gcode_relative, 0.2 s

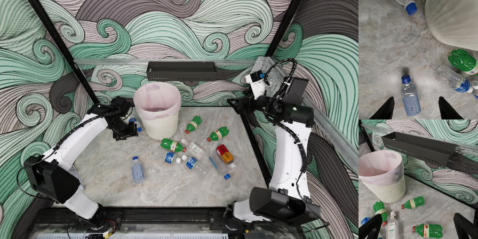R 392 -308 418, 77 53 -35, 57 -82 0, 94. L 342 188 191, 21 -10 -97, 20 -97 14, 63. Camera -59 -63 801, 65 0 -76, 0 -100 0

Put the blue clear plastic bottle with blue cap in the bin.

T2 G91 G1 X-5.8 Y2.0 Z-10.9 A0.8 B3.5 C1.7 S63.9
